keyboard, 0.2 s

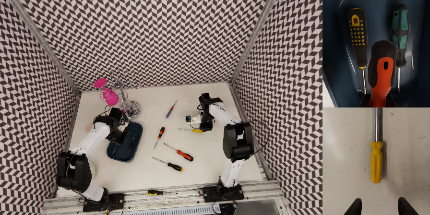R 230 925 464, 1 100 0, 15 0 99, 42. L -254 898 370, 3 100 6, 95 -1 -32, 17. Camera 993, -2 84 55, 100 3 0

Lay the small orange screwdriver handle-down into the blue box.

R> a2 f6 s1 x1 L> d2 f12 w2 q1 x17
